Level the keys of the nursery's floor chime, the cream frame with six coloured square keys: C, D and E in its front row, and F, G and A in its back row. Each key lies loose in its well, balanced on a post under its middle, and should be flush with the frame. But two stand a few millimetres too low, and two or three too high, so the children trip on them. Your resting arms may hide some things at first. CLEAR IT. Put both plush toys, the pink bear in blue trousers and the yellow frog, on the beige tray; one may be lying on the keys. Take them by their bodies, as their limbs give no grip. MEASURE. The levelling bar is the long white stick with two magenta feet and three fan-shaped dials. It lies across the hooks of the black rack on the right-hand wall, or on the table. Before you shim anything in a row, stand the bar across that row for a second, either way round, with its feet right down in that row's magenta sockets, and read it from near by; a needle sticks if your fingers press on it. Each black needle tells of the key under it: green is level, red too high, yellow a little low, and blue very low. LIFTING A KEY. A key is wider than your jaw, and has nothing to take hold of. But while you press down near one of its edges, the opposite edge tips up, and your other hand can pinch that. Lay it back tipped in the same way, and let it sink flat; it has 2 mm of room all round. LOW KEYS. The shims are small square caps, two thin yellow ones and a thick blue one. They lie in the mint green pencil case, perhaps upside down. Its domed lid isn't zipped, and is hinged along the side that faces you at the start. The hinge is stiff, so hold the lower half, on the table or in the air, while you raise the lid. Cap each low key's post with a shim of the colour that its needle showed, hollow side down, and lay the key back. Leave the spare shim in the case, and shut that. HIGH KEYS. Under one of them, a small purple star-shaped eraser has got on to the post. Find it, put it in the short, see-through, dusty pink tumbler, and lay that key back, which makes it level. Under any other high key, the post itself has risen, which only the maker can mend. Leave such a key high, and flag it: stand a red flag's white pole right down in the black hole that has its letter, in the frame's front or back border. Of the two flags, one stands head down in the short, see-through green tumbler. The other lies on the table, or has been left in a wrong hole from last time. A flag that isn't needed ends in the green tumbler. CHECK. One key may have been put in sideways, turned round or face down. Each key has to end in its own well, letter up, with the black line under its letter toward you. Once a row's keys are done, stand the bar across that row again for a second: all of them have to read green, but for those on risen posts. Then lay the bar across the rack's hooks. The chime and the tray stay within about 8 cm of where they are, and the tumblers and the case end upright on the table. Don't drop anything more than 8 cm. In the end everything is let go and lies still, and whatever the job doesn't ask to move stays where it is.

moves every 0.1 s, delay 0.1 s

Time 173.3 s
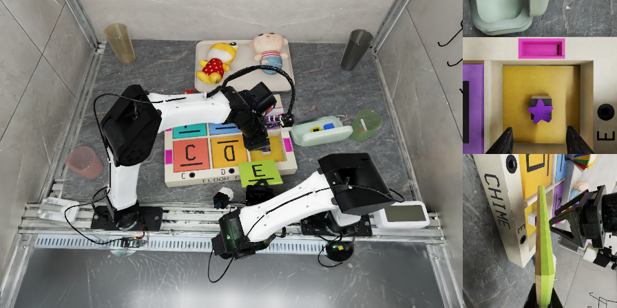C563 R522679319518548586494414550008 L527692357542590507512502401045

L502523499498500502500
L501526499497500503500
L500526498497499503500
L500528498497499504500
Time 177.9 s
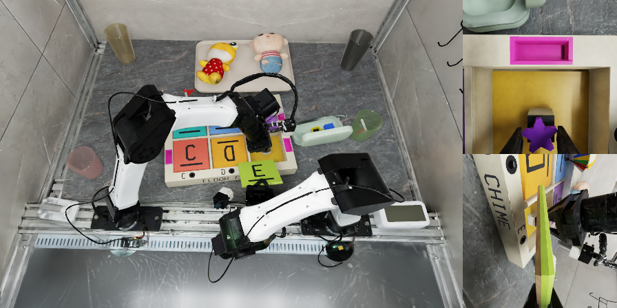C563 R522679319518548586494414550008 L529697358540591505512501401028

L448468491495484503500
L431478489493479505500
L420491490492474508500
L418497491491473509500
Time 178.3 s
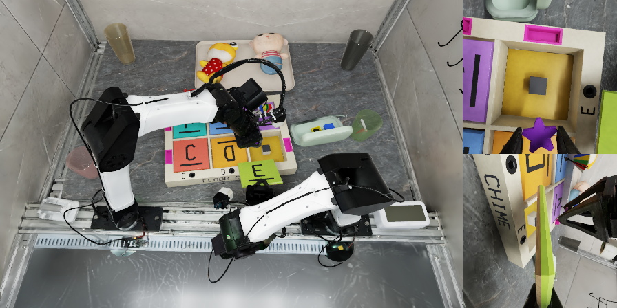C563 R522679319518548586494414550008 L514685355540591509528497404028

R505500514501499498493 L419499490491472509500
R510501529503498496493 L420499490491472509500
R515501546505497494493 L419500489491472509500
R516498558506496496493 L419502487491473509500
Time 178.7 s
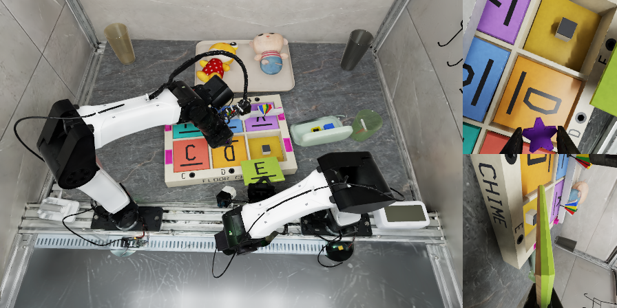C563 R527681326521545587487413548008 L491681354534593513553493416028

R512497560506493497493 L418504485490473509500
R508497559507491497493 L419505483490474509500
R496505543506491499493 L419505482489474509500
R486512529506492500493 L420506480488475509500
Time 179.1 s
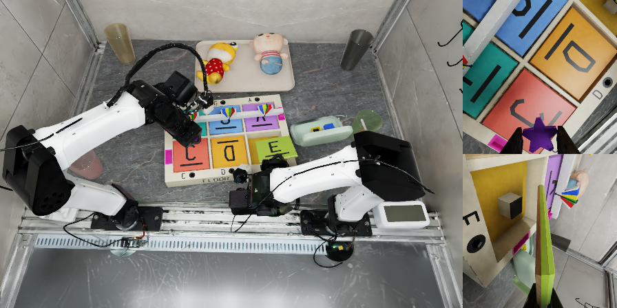C563 R537682342523541588481413546008 L471678353527595516573491432028

R479509515505494502493 L420507478488475509500
R482503509503496504493 L422508476487476508500
R486497507503499505493 L423509474487478508500
R492496506503500505493 L425509473486480507500
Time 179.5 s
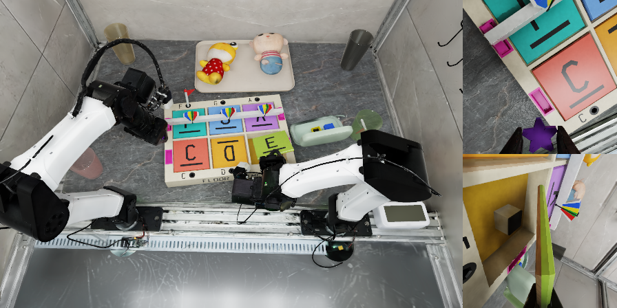C563 R534686346518539590475413543008 L446676352518597518591491459028

R495496505502501505493 L428510472486481506500
R496496504502501505493 L430509472486482506500
R497496503502501504493 L432509473487483505500
R497497502501501503493 L433508475487483504500
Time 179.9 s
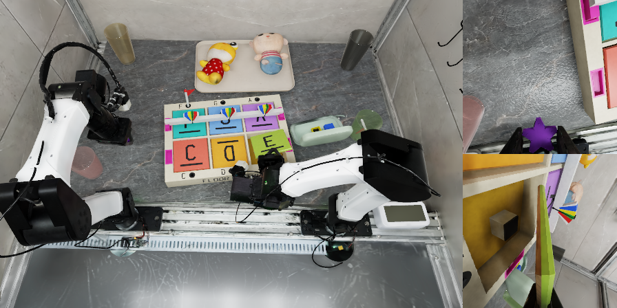C563 R533686347517538591477412541008 L422677348508599513599493488028

R498497501 L434509478488483504500
R499498501 L434508481489484504500
R499498500 L444509483491487503500
R498498500 L451508487492489503500
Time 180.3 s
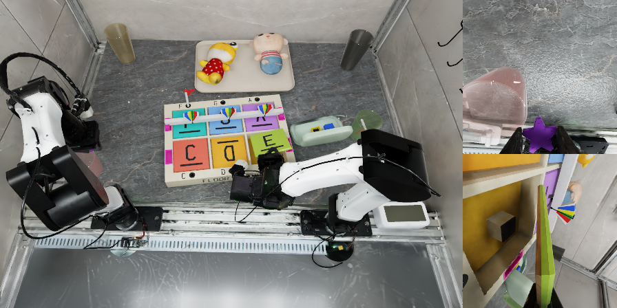C563 R533686347518538591478412541008 L397679343502600504599497517028

R498498500 L471506490495495502500
R498498500 L485504493496499501500
R498498500 L496503494497501500500
L499503494496501499500
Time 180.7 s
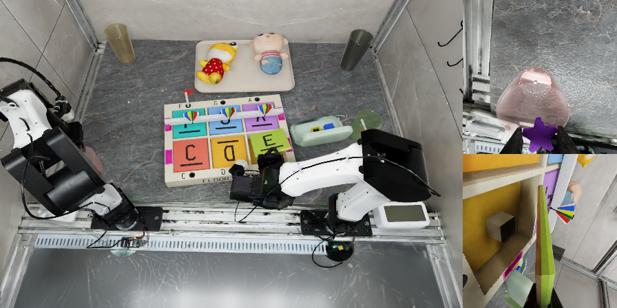C563 R533685347517538591478411541008 L390680343499600503598500522028

L499503493496500499500
L500503493496500499500
L500503494497500499500
L500502495
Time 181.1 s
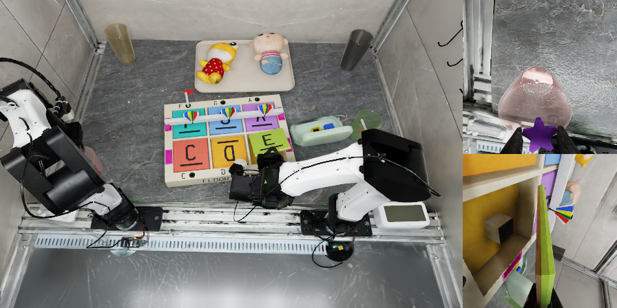C563 R532685347517538591479411541008 L389680343498600502598501521028

L501502496
L502502497
L502501498
L502501499
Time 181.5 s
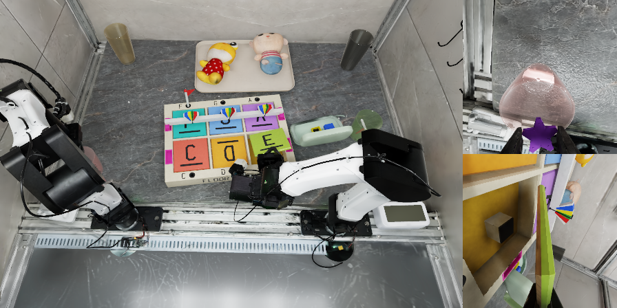C563 R532685347517538591479411541008 L389681342499600501598501521028

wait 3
L498509498
L495518497499500499500
L495525498
L496528501
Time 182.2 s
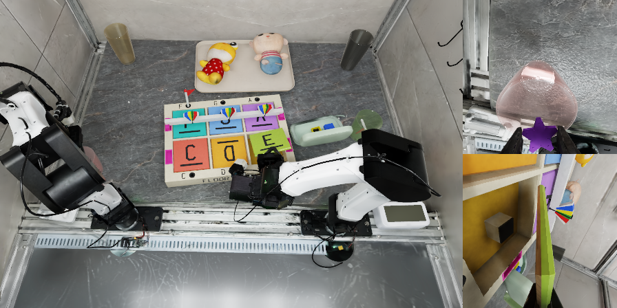C563 R532685347517538591479411541008 L389683340501600499598500522028

L496527504
L495527504503501502500
L495527505503501502500
L495526505503501502500
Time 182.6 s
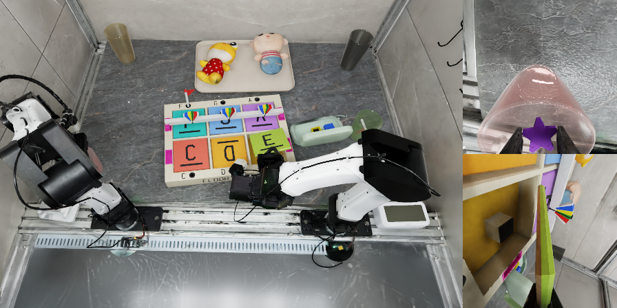C563 R532685347517538591479411541008 L389692340502600498598499521028

L495518506503500502500
L495509506503500502500
L495503505502500502500
L497502503
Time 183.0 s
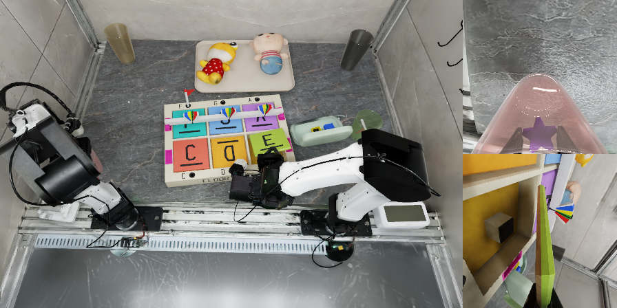C563 R532685347517538591479411541008 L388697341501600499598500521028

L498502502
L498502502
L499502501
hold
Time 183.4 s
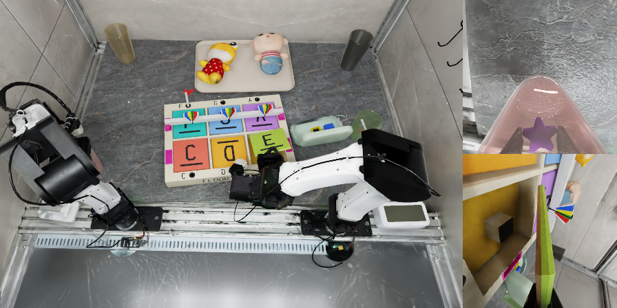C563 R532685347517538591479411541008 L388697341500600499598500521028

hold
hold
hold
hold
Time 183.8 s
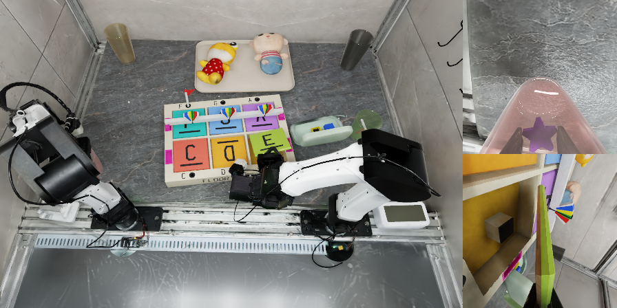C563 R532685347517538591479411541008 L388697341500600500598500521028

L501500500500500500514
L500500500500500500507
hold
hold
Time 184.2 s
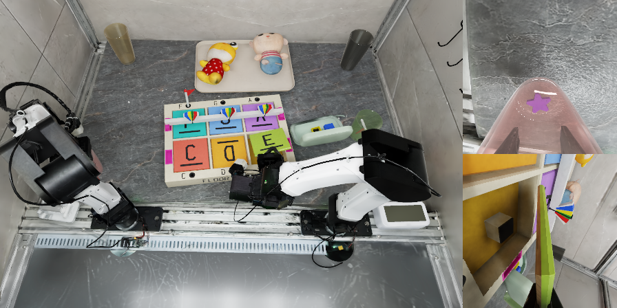C563 R532685347517538591479411541008 L388697341501600500598499521034

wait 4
L501489499
L501478499
L499465500
L498455502
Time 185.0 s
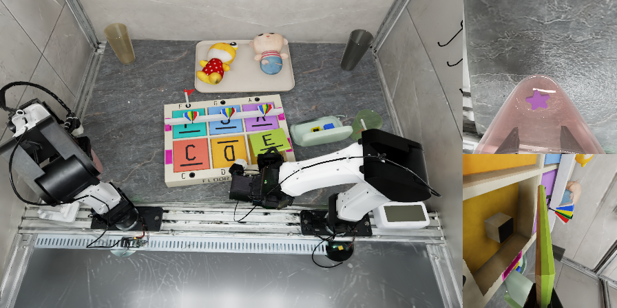C563 R532685347517538591479411541008 L388694341501600498598499521034

L499452502
L502454499
L504467497
L505479497
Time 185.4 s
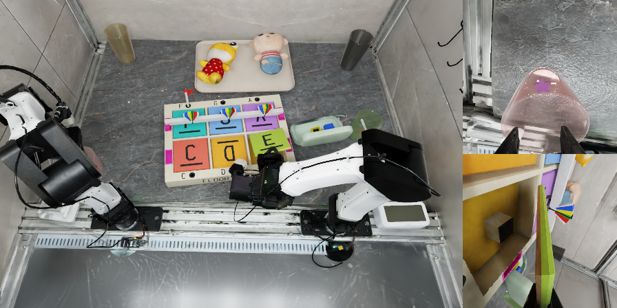C563 R532685347517538591479411541008 L387683342500600499598500521034

L504487497
L502488499
L500488501503500502500
L499488502503500502500
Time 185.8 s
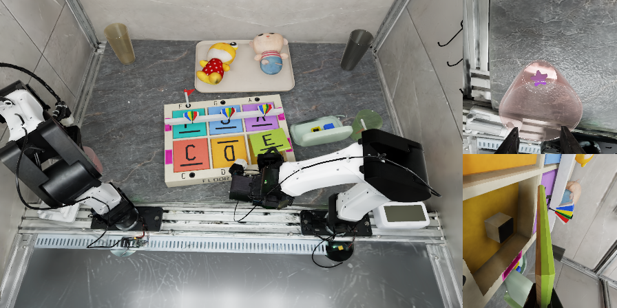C563 R532685347517538591479411541008 L388683340502600497598499521034

L499489503503500502500
L499493503
L500497501
hold
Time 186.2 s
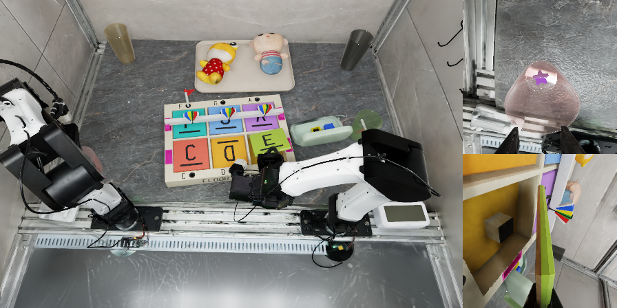C563 R532685347517538591479411541008 L388680341500600499598500521034

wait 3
R501503499501499500493
R502505498
R502508498
R504512499
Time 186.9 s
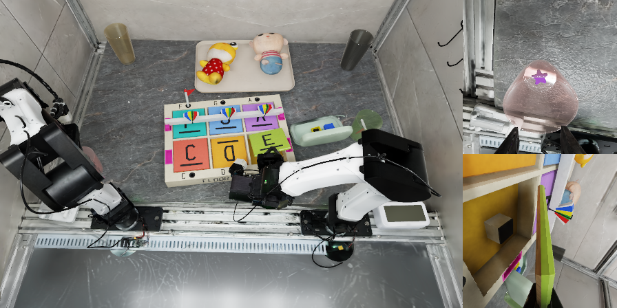C563 R532685347517538591480411541008 L388680341500600499598500521034

R501514499
R497515498
R496514499
R496512499
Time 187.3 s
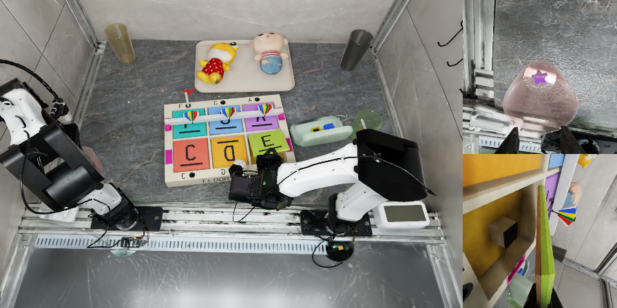C563 R532687347517538591479411541008 L388680341500600500598500521034

R497510500501501502493
R498511501501502504493
R500512502500503506493
R501514503500504508493
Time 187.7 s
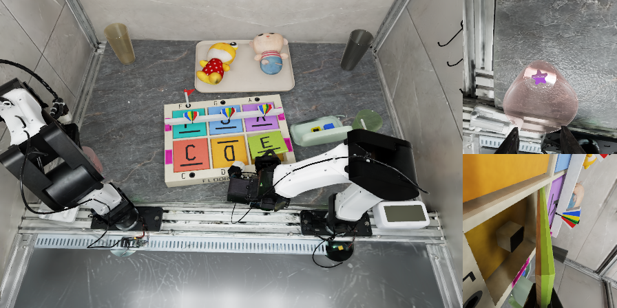C563 R531689347517538591480411541008 L388680341500600500598500521034

R501515503499504509493
R501516503499504510493
R502517503499504510493
R502517502499504509493
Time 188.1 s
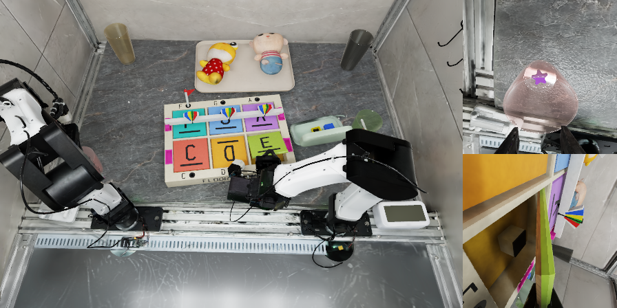C563 R531691348517539591489409541008 L388680341500600500598500521034

R502515501499503506493
R502512500499502504493
R502511500
R502510500
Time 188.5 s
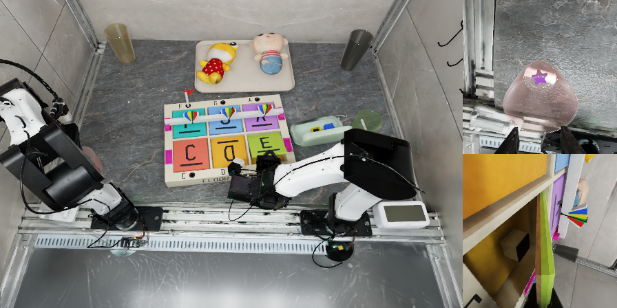C563 R531692349517539590493409541008 L388680341500600500598500521034

R502510500
R502510499
R502509499
R502506499
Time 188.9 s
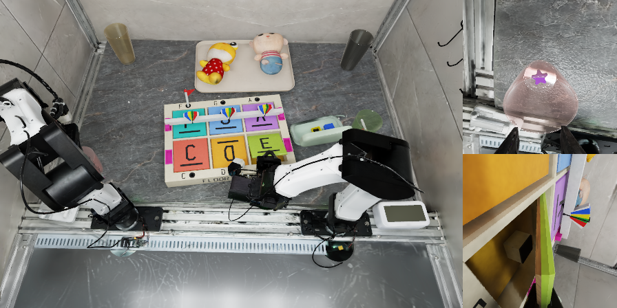C563 R531694349517540590495409541008 L388680341500600500598500521034

R502503500
R502501500
R502500500
hold
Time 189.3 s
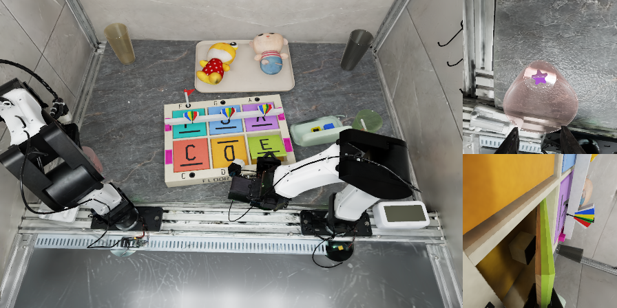C563 R531695348517541590496409542008 L388680341500600500598500521034

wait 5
R501500500500500499514
R501500500500500499510
R501500500500500499508
hold
hold
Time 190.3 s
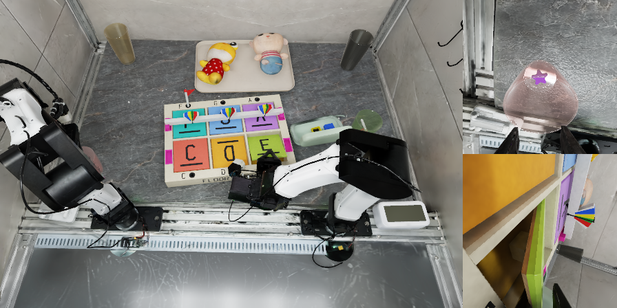C563 R531695348517541590496409542018 L388680341500600500598500521034

hold
R501500494
R502500489
R502499482
R501496478
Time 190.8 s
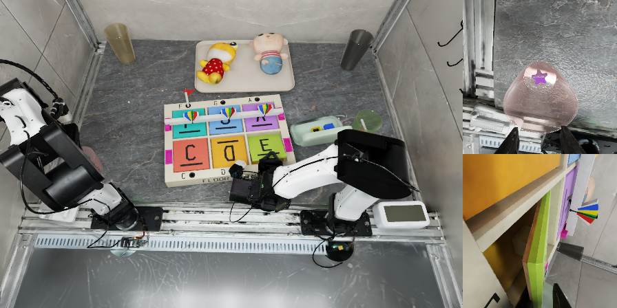C563 R533696346518541589494410543018 L388680341500600500598500521034

R500484476
R503475476
R504478483
R506486490
